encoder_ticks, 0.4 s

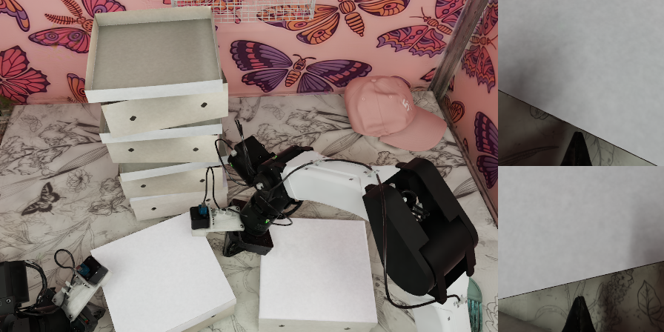R joints 39 121 86 -46 -29 -59, 278 28 50, -21 48 -86, 97 20 -12, 0. L joints 15 36 12 -42 30 47, 159 253 44, 47 -42 -78, -64 -77 3, 0. Camera -117 1 803, 62 -1 -78, 0 -100 1
2495,3424,3024,1525,1713,1382,0,2216,2458,2181,1565,2395,2586,0

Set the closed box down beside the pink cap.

2502,3432,3029,1543,1700,1396,0,2219,2456,2180,1584,2412,2568,0
